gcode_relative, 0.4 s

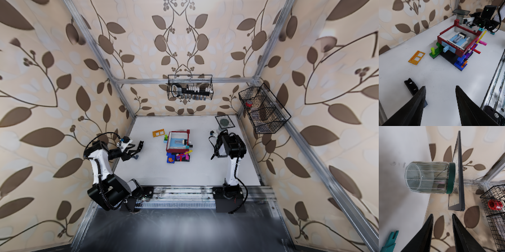R 455 -364 91, 86 -50 -9, 9 -2 100, 34. L 222 315 225, 56 -61 -56, -73 -68 0, 53. Camera -140 -64 896, 64 2 -77, 1 -100 -2

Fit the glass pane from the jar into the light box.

T1 G91 G1 X0.0 Y-0.2 Z-0.5 A-0.1 B0.3 C0.1 S34.2
T2 G91 G1 X-0.2 Y-1.2 Z0.5 A-0.2 B-0.2 C-0.1 S53.5
